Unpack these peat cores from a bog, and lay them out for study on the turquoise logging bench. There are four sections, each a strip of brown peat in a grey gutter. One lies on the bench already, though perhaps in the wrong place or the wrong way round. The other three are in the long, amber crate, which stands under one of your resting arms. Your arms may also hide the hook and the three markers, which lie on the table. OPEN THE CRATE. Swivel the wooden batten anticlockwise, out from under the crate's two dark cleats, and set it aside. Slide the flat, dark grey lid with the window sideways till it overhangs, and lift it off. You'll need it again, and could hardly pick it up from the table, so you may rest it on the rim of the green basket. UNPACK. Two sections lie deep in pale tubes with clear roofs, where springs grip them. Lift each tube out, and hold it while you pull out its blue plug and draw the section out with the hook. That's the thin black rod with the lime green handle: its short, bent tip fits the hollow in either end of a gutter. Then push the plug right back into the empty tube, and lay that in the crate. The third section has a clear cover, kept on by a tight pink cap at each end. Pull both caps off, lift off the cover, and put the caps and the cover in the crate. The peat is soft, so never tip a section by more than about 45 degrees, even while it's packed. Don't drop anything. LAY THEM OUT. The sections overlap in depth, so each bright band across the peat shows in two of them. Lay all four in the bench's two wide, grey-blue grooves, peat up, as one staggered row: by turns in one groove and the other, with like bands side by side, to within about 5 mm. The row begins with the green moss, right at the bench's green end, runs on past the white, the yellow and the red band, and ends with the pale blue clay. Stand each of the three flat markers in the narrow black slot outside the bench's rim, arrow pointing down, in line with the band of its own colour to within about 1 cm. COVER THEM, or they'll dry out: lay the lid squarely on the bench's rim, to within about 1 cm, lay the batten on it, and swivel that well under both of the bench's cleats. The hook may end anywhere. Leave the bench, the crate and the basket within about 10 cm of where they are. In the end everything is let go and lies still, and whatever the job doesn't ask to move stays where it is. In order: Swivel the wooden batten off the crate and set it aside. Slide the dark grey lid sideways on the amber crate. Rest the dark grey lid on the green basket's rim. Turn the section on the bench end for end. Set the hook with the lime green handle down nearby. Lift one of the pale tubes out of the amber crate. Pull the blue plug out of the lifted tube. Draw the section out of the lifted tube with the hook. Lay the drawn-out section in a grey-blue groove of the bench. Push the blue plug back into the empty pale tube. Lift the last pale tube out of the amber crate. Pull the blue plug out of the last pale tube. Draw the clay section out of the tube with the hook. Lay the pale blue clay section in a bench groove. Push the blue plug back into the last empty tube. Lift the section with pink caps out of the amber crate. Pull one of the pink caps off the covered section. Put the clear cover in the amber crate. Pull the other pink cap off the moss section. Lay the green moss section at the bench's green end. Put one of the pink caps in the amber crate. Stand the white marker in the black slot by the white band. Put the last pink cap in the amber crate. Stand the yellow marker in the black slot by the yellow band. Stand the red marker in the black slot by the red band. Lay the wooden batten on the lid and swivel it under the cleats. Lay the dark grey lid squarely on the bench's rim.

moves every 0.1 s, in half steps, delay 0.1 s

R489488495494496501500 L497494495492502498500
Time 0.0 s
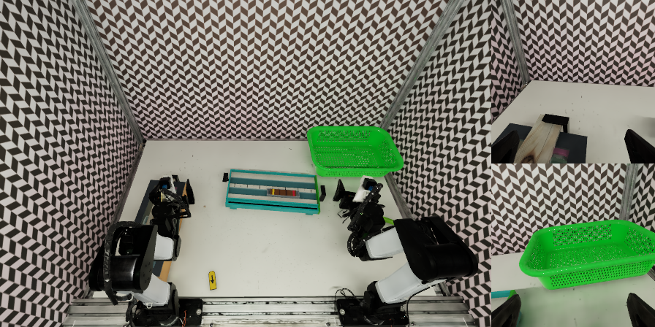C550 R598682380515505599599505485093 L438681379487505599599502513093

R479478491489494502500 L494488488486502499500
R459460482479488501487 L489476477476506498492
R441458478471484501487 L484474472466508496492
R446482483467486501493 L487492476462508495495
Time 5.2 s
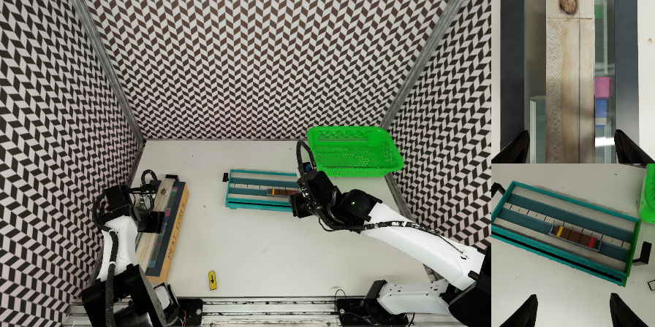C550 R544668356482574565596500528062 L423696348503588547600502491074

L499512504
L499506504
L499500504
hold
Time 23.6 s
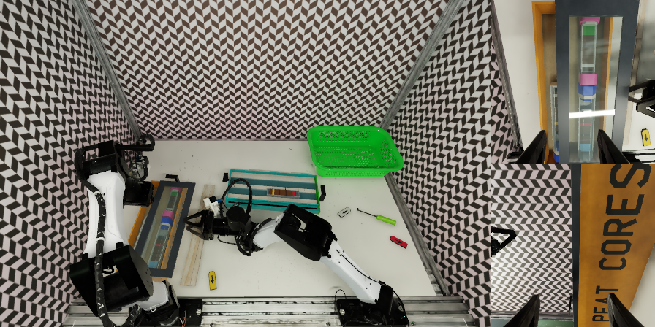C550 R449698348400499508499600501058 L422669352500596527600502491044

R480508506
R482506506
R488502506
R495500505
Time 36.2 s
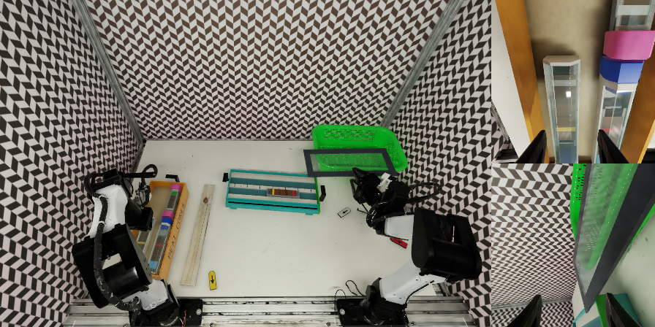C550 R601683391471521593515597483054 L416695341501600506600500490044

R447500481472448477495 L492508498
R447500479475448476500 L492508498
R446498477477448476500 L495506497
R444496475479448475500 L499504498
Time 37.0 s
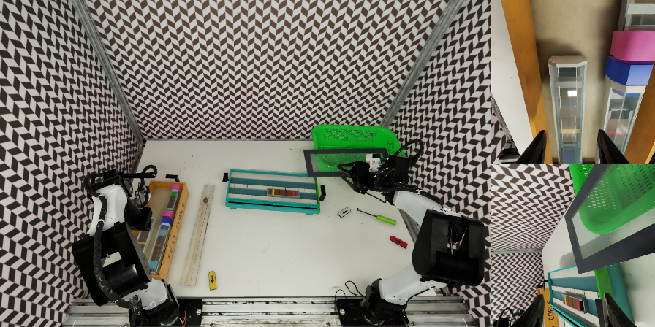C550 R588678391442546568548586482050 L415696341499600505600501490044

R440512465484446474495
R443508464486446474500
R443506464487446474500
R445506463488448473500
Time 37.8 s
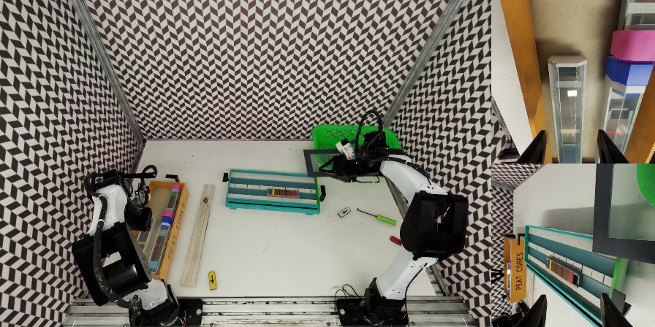C550 R571677389433566534572569509045 L415696341499600505600501490044

R457508465497450470500
R459508466499450471500
R459510464499450471500
R459510464501450469500
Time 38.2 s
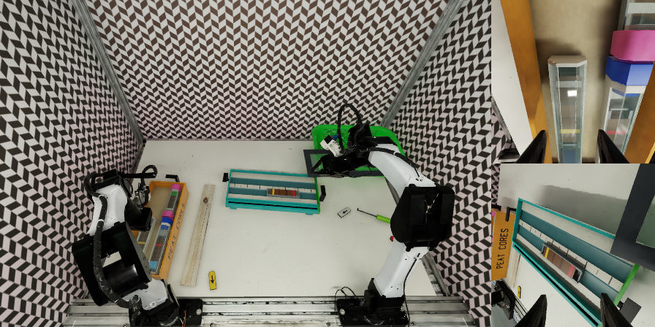C550 R563678388436574520576558529045 L415696341499600505600501490044

R461510466503450470500
R461510466504450472500
R464510469506450473500
R464512469506450473500
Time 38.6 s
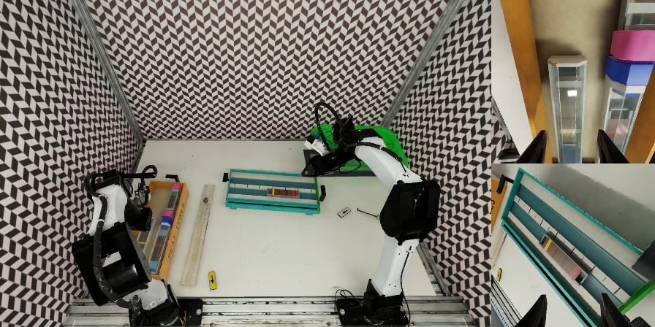C550 R555678387442581511573545551045 L415696341499600505600501490044

R464514469508450475500
R464514469510450476500
R466516469512450476500
R467516474513450478500
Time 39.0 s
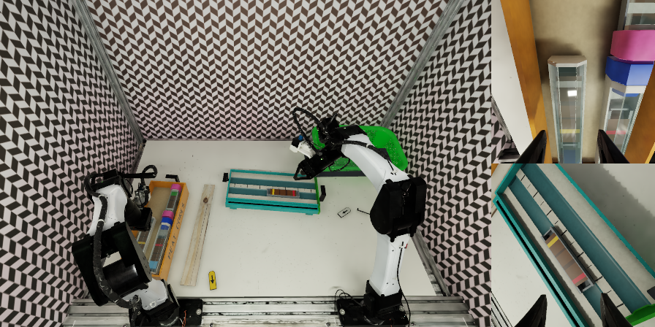C550 R548680386449586506562532571045 L415696341499600505600501490044

R467516476513450478500
R468520478515450481500
R468522478515450481500
R470524479516450483500
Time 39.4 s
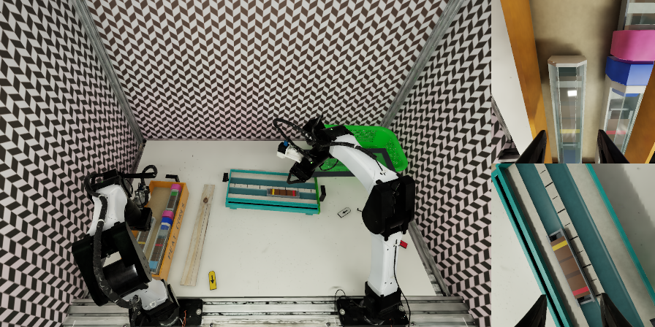C550 R542683384455589503546520587045 L415696341499600505600501490044

R469524483520448484500
R472526487522450487500
R478530487519454490500
R485534486512464491500
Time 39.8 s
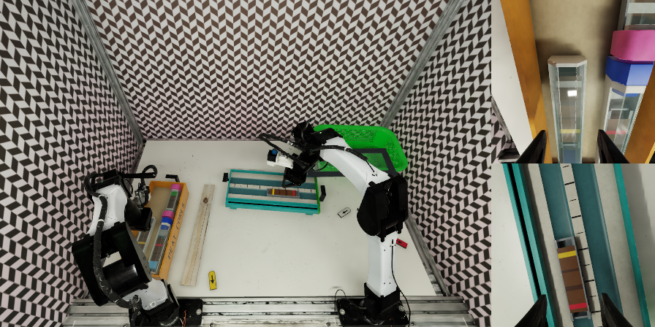C550 R536685383459591504525506597045 L415696341499600505600501490044

R493532486506474491500
R497526487502482492500
R499528485499486494500
R500530482496490493500
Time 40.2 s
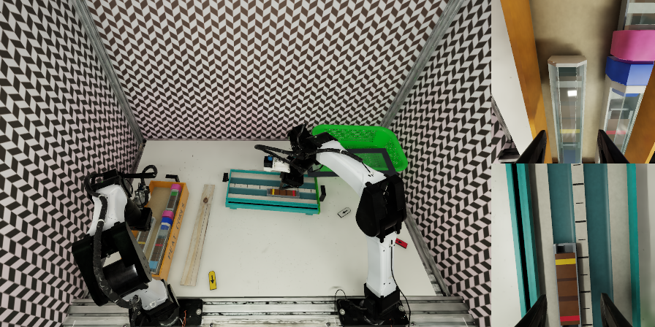C550 R534688383460592506513499599045 L415696341499600505600501490044

R501532480495490495500
R498528481495492495500
R500522482493494494500
R500514482493494494500
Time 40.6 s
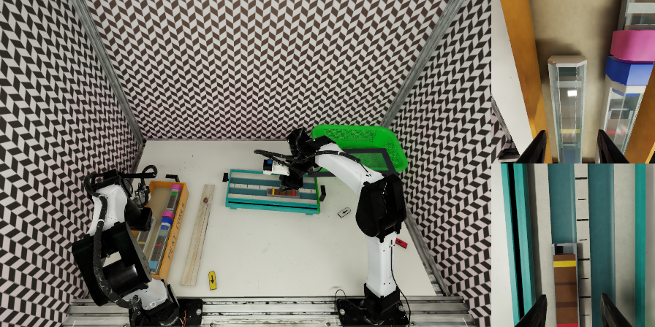C550 R534692383461592506511498599045 L415696341499600505600501490044

R500512482493494494500
R501512480493496494500
R501512480491496496500
R501512478491496496500
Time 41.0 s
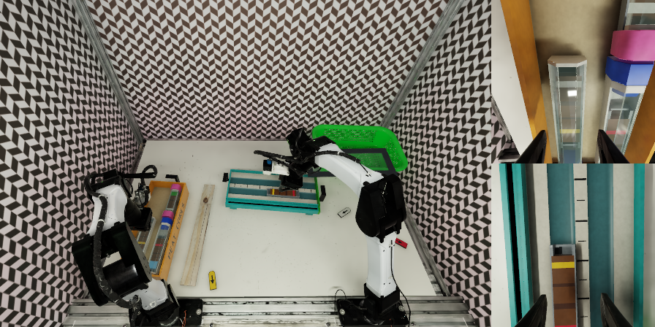C550 R534692384461592507510497599045 L415696341499600505600501490044

R503512480491496496500
R504508484493498496500
R503506486495498497500
R502502492
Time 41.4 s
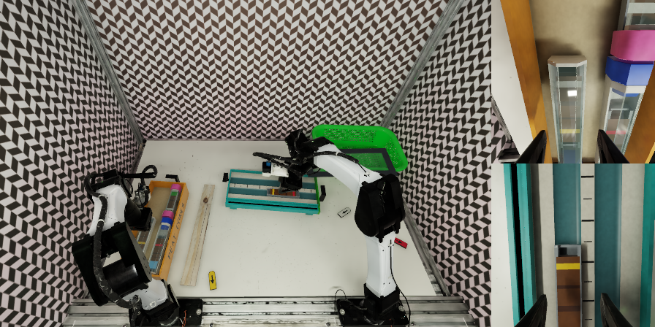C550 R534693382462592505509499600045 L415696341499600505600501490044

R501500496
hold
hold
hold
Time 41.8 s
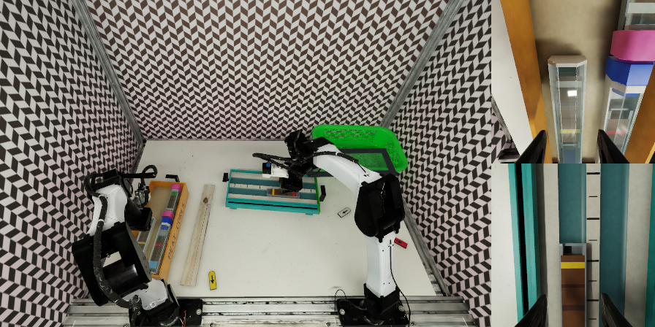C550 R534693381462593503508500600045 L415696341499600505600501490044

hold
R500518502 L498514501
R500534500 L498528501
R498534501 L498526501
R496528507 L497530505
R493518513505500503500 L494528509
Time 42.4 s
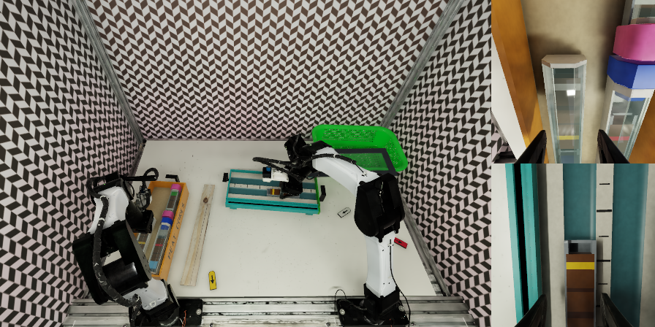C550 R535698379464593501508502600045 L415700340500600504600500490044

R495518511505500503500 L496532507
R496518509 L497528505
R496516509 L496522507
R496510509 L494514507
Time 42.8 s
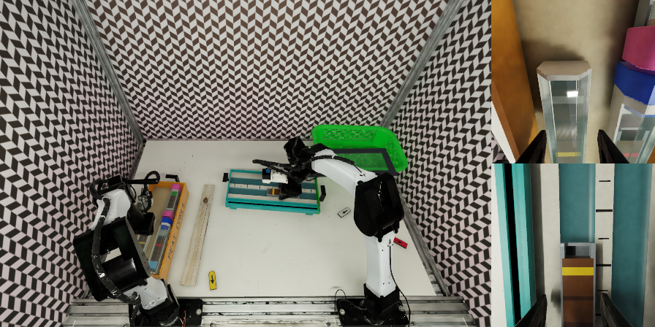C550 R535701380463593502508501600045 L415704340500600504600501490044

R496506509 L497514505
R496504507 L497518503
R496502507 L497520503
R497504505 L497518503
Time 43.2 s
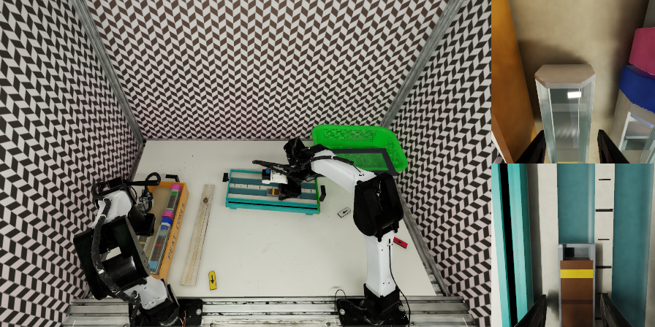C550 R535701380463593502508501600045 L415706341499600504600501490044

R497502505 L497512503
R497502503 L497506503
L498502501
L500502502
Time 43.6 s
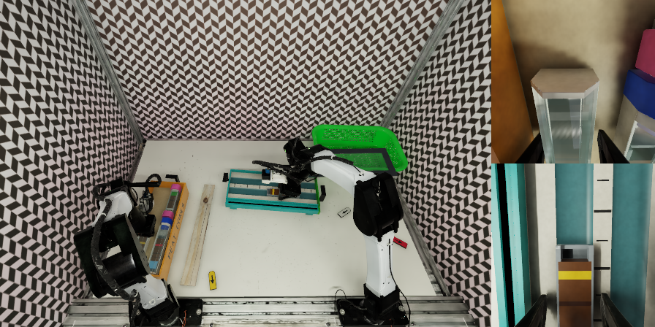C550 R534702381463593503508500600045 L415708341499600504600501490044

hold
hold
hold
R500500498500500500473
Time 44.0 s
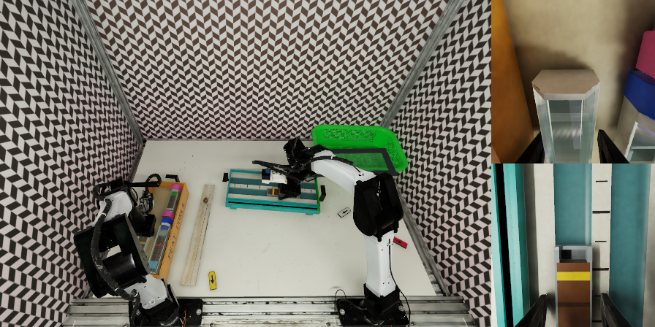C550 R534702381463593503508500600045 L415708341499600505600501490044

R500500498500500500473
R500500500500500500486
R500500500500500500489
R500500500500500500489
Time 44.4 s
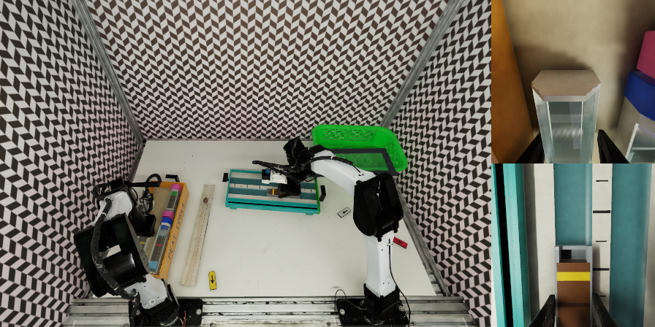C550 R534702381463593503508500600030 L415708341499600504600501490044

R500500500500500500489
R500492500
R500482500
R500466500
R500450502
R494442492502492500490
R490442483502484500490
R483440457502470500490
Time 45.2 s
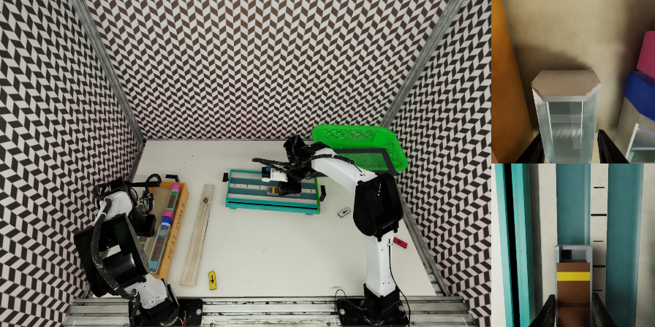C550 R534698381463593502507500600030 L415708341499600504600501490044

R475436439502458500490
R469438421501448502490
R464434416505444505490
R465438412504444507490
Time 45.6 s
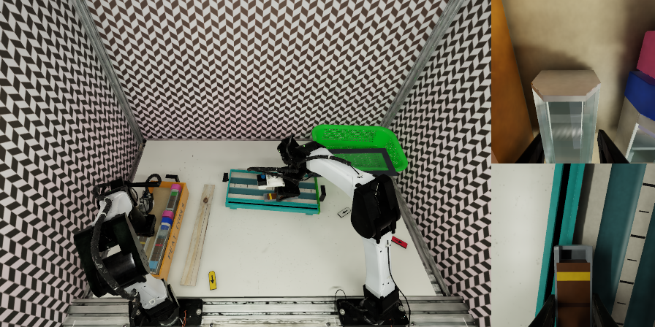C550 R530696372466594493487503599030 L415708341499600504600501490044

R466446410504444507490
R470462407503444507490
R473478403501444504490
R475488404501444504490
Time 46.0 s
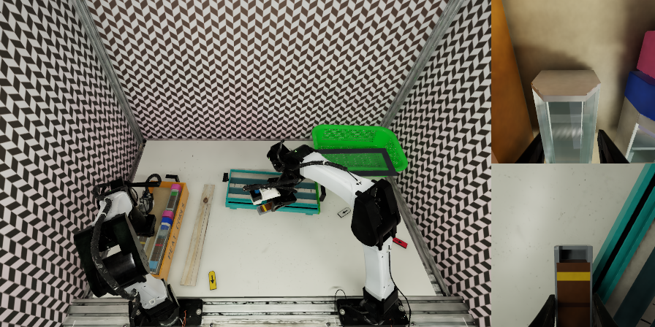C550 R523693359468593484459501591030 L415708341499600504600501490044

R472490407501444506490
R471492411501444506490
R473494416503446507490
R474502418501446506490
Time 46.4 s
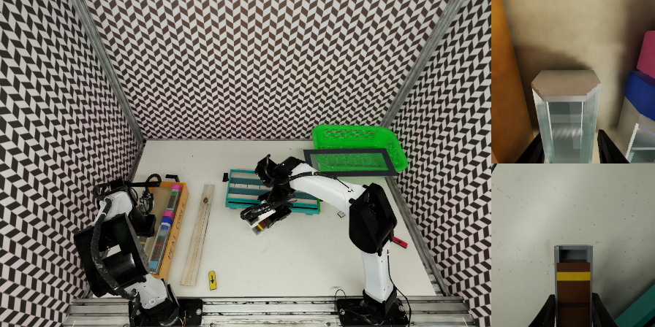C550 R518697345474593475435502576030 L415708341499600504600501490044

R476510418501446506490
R474518426500446508490
R473528430501446506490
R475540439501446506490
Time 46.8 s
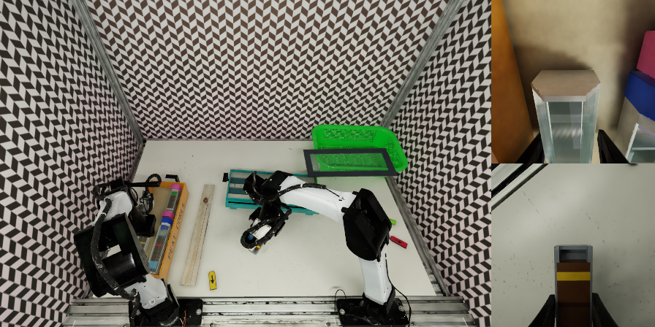C550 R514701332482593469416502554030 L415708341499600504600501490044

R479548448499450504490
R488542464498462501490
R493536478500470502490
R495530485500478502490
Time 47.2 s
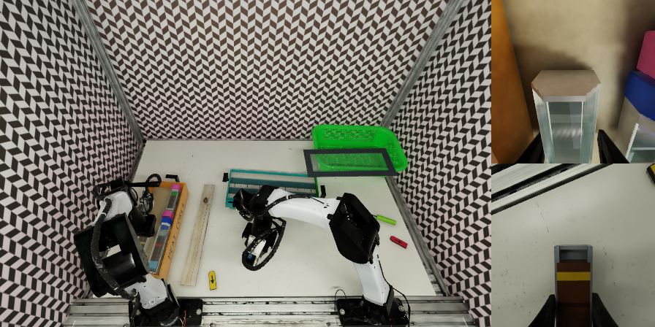C550 R510708324488593465406501533030 L415708341499600504600501490044

R497526487500482502490
R500526490500488500490
R501522494500492500490
R505518497
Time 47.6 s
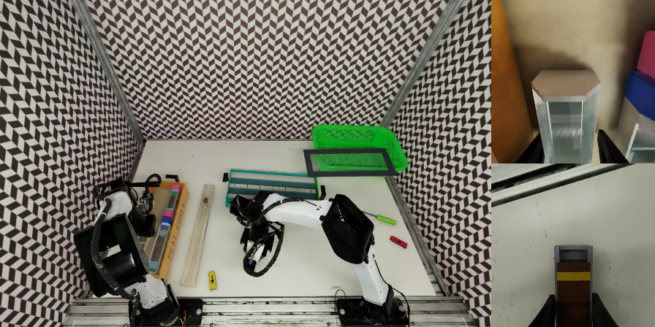C550 R509713323490593464403499525030 L415708341499600504600501490044

R504512499
R504512499
R504514499
R504516499
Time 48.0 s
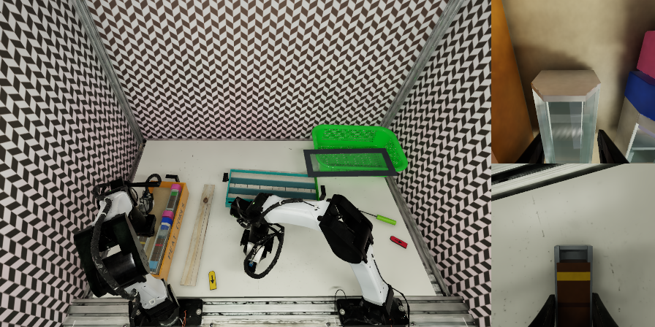C550 R509716323489593464403498524030 L415708341499600504600501490044

R507514497
R507508497
R507504497
R507504497
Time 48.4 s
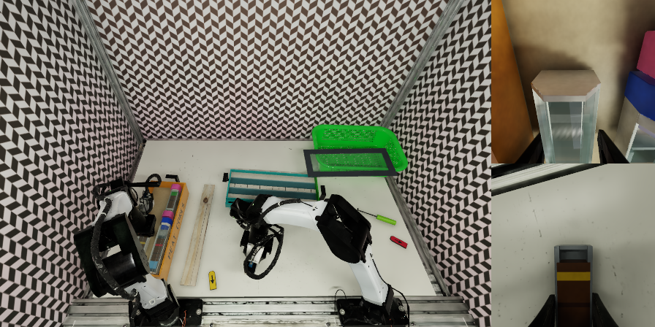C550 R509717323490593464403498524030 L415708341499600504600501490044

R507504497
R507504497
R507504497
R507504497
R507504497
R507504497499500496526
R507504497499500496526
R504502499499500496518
hold
